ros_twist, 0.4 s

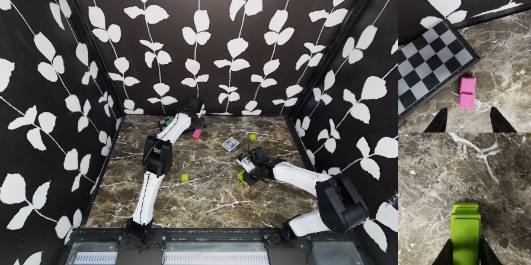R 265 -177 42, 27 18 -95, 55 -83 0, 31. L 556 81 126, 54 -15 -83, -27 -96 0, 52. Camera -136 81 884, 64 -1 -77, 0 -100 2

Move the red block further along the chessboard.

right_twist: {linear: {x: 0.011, y: 0.005, z: 0.002}, angular: {x: 0.00, y: 0.00, z: 0.00}}
right_gripper: {position: 0.017}
left_twist: {linear: {x: 0.000, y: 0.000, z: 0.000}, angular: {x: 0.00, y: 0.00, z: 0.00}}
left_gripper: {position: 0.052}
